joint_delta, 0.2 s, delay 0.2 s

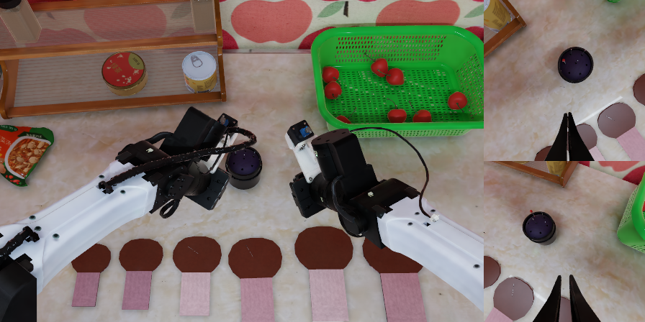R joints 28 91 54 -13 -1 0, 363 -108 103, 55 31 -78, 48 -88 -1, 13. L joints -35 104 76 -35 -3 -2, 363 58 108, 40 -23 -89, -54 -84 -2, 1. Camera 0 1 848, 48 0 -88, -1 -100 0

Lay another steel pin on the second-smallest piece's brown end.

R534601545653478479499 L588516488204520533499
